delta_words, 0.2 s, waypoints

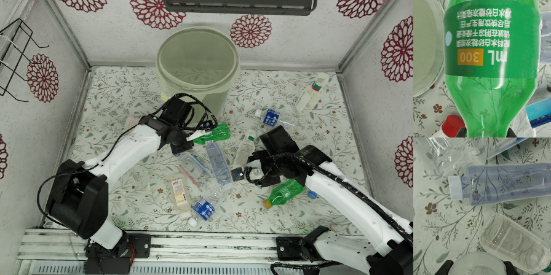R 153 735 243, -39 91 17, -23 -28 93, 39. L -54 764 365, 27 91 30, 29 22 -93, 29. Camera 860, 2 90 44, 100 -2 0

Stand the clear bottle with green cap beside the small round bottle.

R left 1 up 31 away 17 tipaway 3 cw 8 tipleft 13 close 14 L left 2 up 57 near 16 tipaway 2 cw 5 tipright 1 close 12
